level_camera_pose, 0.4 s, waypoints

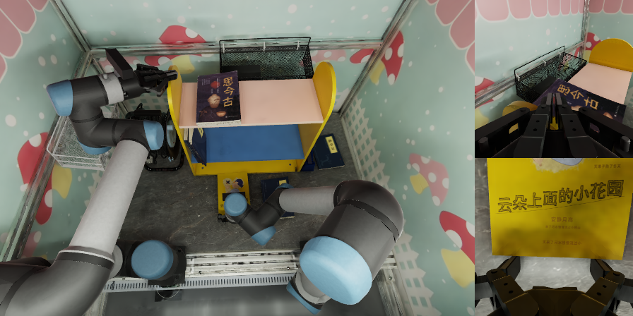R 4 1066 273, 0 100 7, 100 -1 8, 85. L -190 521 561, 75 29 60, 62 1 -78, 4. Camera 1075, 1 88 48, 100 -1 0
R501766318500600507600499508085 L452630390575529560562501422004

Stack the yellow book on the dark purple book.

R501763318503599516599496511085 L452632391575530559562500422004
